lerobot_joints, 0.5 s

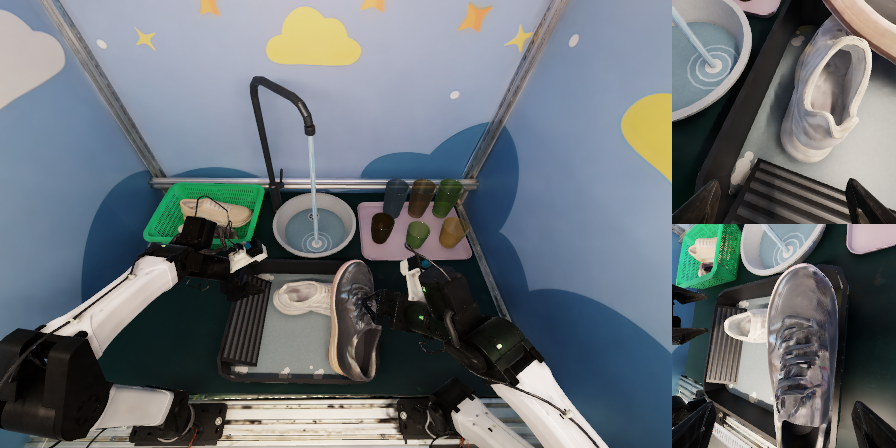R joints 30 43 50 -53 -12 39, 182 -160 218, 51 52 -69, 8 -83 -56, 96. L joints -9 85 60 -42 39 55, 301 150 143, 21 -67 -71, -96 -29 -1, 87. Camera -59 -40 794, 63 -3 -77, -2 -100 2
{"right_j1.pos": 29.6, "right_j2.pos": 42.6, "right_j3.pos": 49.8, "right_j4.pos": -52.7, "right_j5.pos": -11.8, "right_j6.pos": 39.0, "right_grip.pos": 100, "left_j1.pos": -8.8, "left_j2.pos": 84.8, "left_j3.pos": 59.5, "left_j4.pos": -41.6, "left_j5.pos": 39.5, "left_j6.pos": 55.4, "left_grip.pos": 91}

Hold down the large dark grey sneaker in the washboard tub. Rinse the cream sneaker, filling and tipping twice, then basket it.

{"right_j1.pos": 38.2, "right_j2.pos": 41.1, "right_j3.pos": 49.4, "right_j4.pos": -57.2, "right_j5.pos": -1.8, "right_j6.pos": 44.7, "right_grip.pos": 100, "left_j1.pos": -9.7, "left_j2.pos": 90.4, "left_j3.pos": 63.9, "left_j4.pos": -51.4, "left_j5.pos": 47.4, "left_j6.pos": 71.1, "left_grip.pos": 98}
